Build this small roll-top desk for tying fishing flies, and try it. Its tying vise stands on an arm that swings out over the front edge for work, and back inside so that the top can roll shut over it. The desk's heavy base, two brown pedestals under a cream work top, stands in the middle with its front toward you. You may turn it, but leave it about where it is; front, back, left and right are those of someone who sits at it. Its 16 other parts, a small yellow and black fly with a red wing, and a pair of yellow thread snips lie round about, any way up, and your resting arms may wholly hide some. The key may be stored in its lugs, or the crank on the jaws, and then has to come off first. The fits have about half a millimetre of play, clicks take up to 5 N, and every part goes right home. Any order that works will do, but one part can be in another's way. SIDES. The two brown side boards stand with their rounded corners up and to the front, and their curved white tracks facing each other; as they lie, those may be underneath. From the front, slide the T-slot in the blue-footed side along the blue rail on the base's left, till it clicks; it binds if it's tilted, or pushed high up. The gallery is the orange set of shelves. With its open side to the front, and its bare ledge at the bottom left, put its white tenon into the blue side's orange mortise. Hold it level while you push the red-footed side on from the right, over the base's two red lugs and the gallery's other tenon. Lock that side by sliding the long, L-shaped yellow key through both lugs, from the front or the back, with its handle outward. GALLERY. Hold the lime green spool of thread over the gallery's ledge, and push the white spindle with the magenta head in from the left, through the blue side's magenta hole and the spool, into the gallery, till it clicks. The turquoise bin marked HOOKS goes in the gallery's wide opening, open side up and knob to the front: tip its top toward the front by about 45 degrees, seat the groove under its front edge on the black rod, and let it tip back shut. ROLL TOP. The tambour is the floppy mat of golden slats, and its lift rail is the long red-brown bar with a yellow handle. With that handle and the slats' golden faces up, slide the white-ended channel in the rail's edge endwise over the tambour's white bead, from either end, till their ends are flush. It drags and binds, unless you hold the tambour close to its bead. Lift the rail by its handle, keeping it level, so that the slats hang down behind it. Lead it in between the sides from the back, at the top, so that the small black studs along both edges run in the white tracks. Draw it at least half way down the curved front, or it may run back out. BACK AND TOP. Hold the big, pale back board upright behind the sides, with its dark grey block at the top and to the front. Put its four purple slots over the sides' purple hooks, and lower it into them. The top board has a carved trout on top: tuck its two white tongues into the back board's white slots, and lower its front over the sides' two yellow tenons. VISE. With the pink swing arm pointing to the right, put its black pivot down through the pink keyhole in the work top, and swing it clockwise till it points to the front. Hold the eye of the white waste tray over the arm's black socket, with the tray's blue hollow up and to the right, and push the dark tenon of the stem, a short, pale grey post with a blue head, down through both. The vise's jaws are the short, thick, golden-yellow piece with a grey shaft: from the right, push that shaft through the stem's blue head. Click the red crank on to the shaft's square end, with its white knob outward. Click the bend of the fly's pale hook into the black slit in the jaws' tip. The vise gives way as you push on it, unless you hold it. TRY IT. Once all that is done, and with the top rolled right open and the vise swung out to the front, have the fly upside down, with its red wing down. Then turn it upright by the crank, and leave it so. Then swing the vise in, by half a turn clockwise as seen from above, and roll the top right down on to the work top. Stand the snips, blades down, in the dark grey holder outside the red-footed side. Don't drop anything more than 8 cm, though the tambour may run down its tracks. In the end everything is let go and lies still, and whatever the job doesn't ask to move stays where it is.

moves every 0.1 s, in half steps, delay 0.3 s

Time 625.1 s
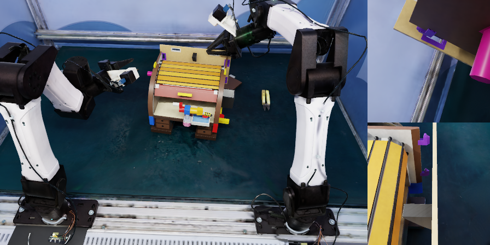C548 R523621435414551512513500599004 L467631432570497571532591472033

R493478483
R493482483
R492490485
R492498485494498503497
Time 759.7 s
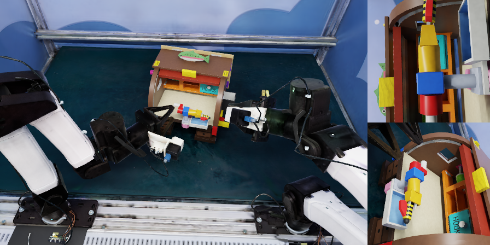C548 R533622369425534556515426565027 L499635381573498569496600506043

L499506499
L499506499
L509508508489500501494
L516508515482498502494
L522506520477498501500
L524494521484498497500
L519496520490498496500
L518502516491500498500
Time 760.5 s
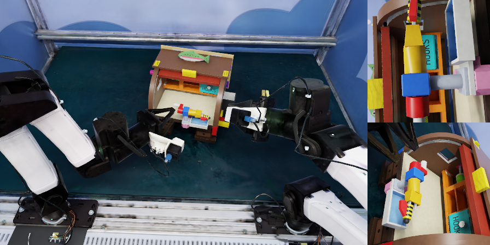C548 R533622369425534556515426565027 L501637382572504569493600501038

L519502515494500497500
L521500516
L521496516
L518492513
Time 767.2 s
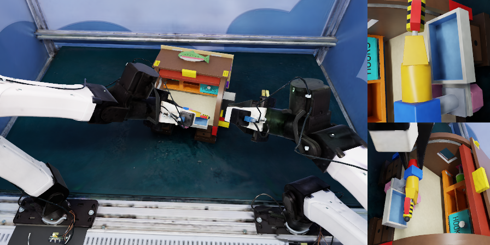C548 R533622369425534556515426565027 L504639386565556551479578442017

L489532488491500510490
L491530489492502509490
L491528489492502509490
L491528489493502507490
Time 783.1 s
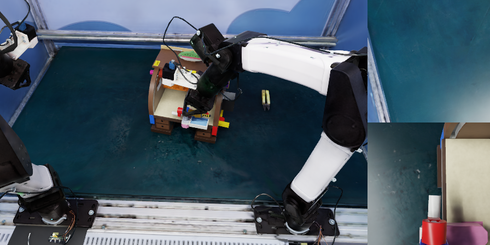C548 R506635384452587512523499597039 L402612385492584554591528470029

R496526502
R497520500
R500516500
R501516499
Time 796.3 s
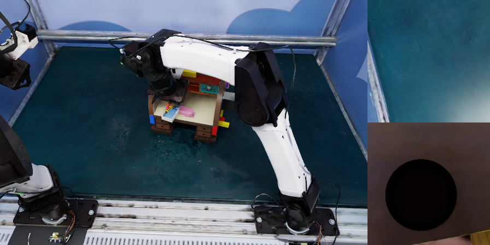C548 R501641402521587544592497461032 L403613385492584554591528469029

hold
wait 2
R499500499 L501498501500500500471
R497496497 L503496500500500500471
R498494496 L503496500500500500489
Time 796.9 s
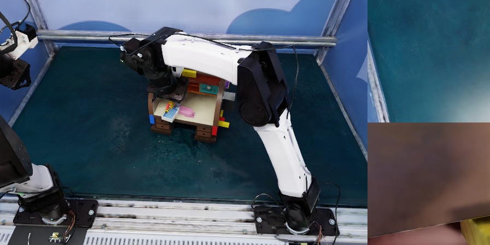C548 R501640402520587545592499461032 L403613385492584554591528469029

R497492494 L503494500
R497490492 L506492500
R495490490 L506490500
R495490490 L506488500
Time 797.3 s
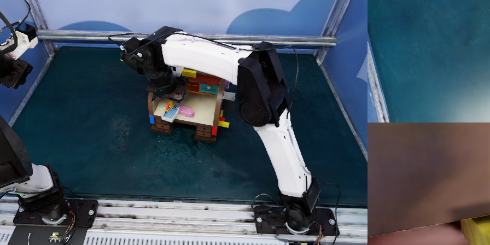C548 R501639402520587545592499461032 L403613385492584554591528469000

R498492490 L503486500
R498492490 L501484501
R500494492 L501484501501498501500
R500496492 L500484500
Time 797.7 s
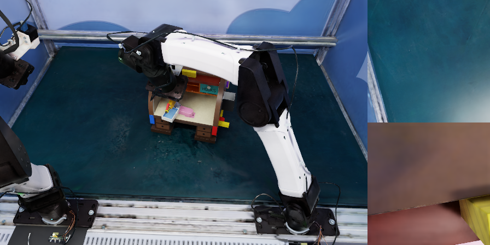C548 R500637401519587546592500462032 L404613385494584553591527468000

R500500492 L500486500
R500500492 L500486500
R498500493 L499488501501498501500
R497500494 L499486501
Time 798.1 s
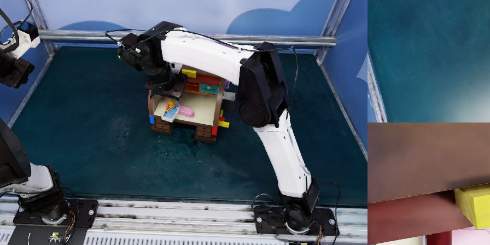C548 R500636401519587546592500462032 L404612385494584554591527468000

R498502493 L499486501
R500502494 L499486501
R498502493 L499486501
R498500493 L500486500500498503500
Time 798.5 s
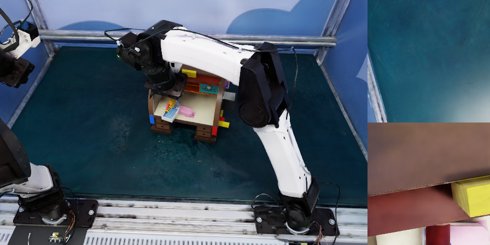C548 R499635400519587546592500462032 L404612384494584554591527467000

R495500493 L501486501
R491486486500502503500 L514484499503502506500
R483470480502504507500 L525480499505506507500
R476466481507510519500 L535480497505508507500
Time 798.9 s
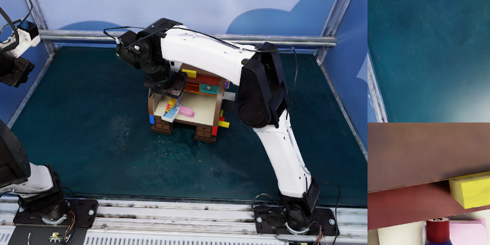C548 R499633400518587546592501462032 L405611384494584554590528467000

R471464487513516531500 L538484494505506510500
R476466494513520539500 L537490495505506510500
R473462500517522547500 L535496494503504508500
R472456507517522550500 L531506496503502508500
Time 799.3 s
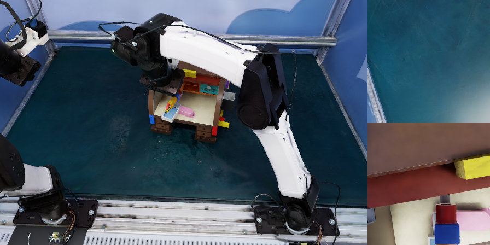C548 R496629398514586548591507460032 L410609385496583556587530461000

R471454511515522554500 L531510498503502508500
R474454514515522554500 L531510501505502510500
R478452518514522556500 L530506503506502508500
R487446526515522554500 L527504506508500510500
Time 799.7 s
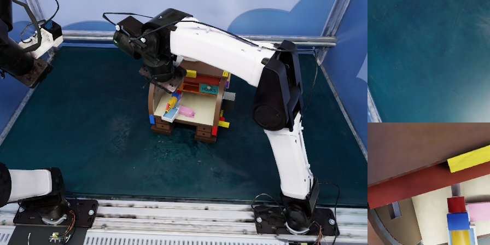C548 R495622398503583555584528453032 L419609383498582557582534454000

R496440534515524554500 L527506506508500510500
R519440544515526549500 L526506507508498510500
R534442549515528543500 L522506506509498508500
R533454544512522535500 L513502509509494508500
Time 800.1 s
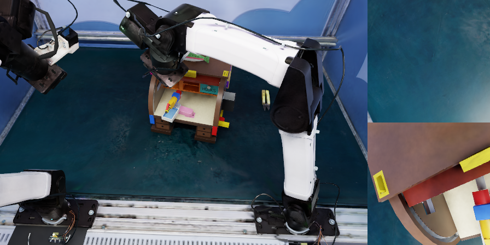C548 R493614399489577563569552449032 L427611382500581558577537448000

R542466543510522525500 L510500509509494505500
R552478544509520517500 L512500511509496505500
R565484548509522511500 L513502509509498505500
R549488539507516507500 L508500510509496505500
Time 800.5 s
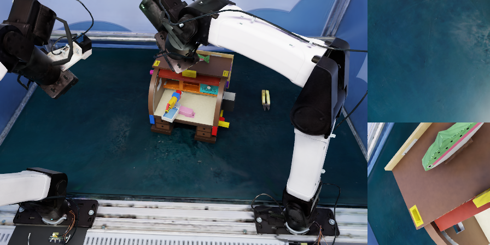C548 R501604406484568571548568445032 L433613382500581559573540444000

R553488534507516501500 L509500508509496505500
R560494535506516497500 L512500511509496505500
R580498540504520490500 L517502508509498505500
R565500532504516490500 L509500511507496504500
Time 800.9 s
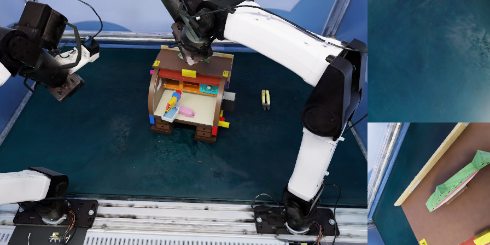C548 R510602410489566574541571443032 L436614382501580560570542443000

R566504525502512483500 L509500511507496504500
R575512519498510479500 L512500511509496505500
R586514521494510473500 L518504510507498507500
R576512517495510476500 L512504511506496505500
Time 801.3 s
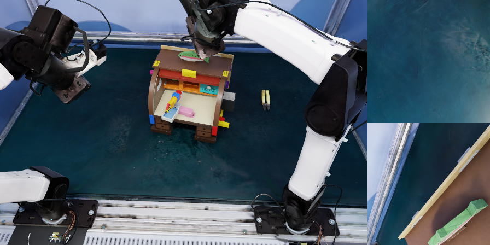C548 R519601415497565576537571440032 L440615381502579561568544441000

R563512511495506476500 L506502514506494505500
R553514504493502478500 L505502512506494505500
R553514504492502479500 L506502511506496505500
R550514505493502481500 L506502511504494504500
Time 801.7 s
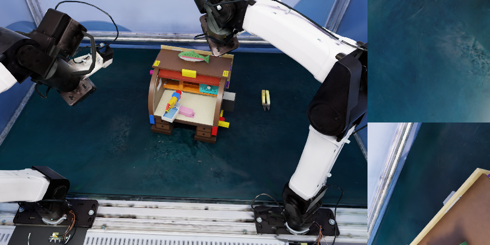C548 R531602418508566574540566437032 L443615381502578562565546439000

R541512505493502483500 L503502511506494503500
R534512504495500485500 L502502513506494503500
R530510503495500488500 L501502511506494503500
R530510503495500488500 L501500511506494503500
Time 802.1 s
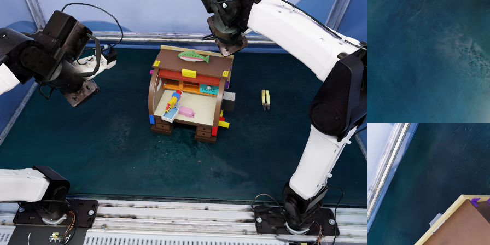C548 R537603419513568573543562435032 L445616381503578562563547438000

R530510503495502488500 L501498511506494503500
R530510503495502488500 L501500511506494503500
R523510502497502489500 L501500511504494504500
R517508502497502492500 L498500511504494504500
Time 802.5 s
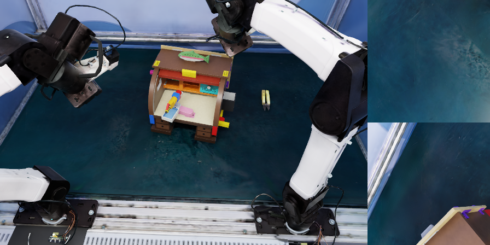C548 R541603419516568571546559433032 L446616381503578563563547438000

R513508501498500493500 L498500511504494504500
R511508502 L496498510506494503500
R511506502 L496498510506494503500
R512504505 L496498510504494501500
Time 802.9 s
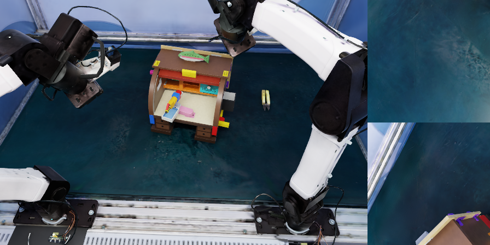C548 R542604419518569571547557433032 L447616381503578563562548438000

R509502505 L496498507
R504502504 L499500504
hold
hold
